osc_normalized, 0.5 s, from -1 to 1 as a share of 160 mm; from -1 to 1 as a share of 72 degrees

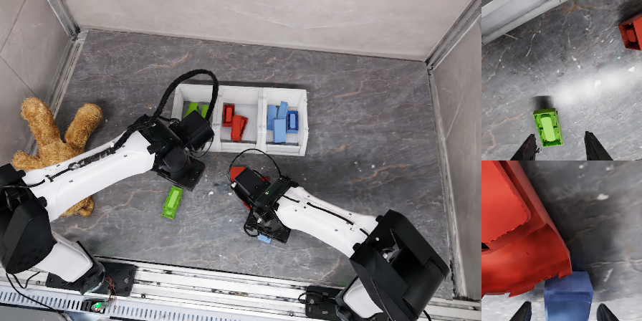R 161 -102 23, 0 -1 -100, -26 -96 1, 56. L 245 111 99, 9 -3 -100, -36 -93 -1, 43. Camera -28 -41 878, 39 3 -92, 11 -99 2

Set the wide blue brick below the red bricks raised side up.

[-0.002, -0.001, -0.002, 0.000, 0.000, 0.000, -0.19, -0.078, 0.096, -0.072, 0.010, 0.020, 0.043, 0.12]
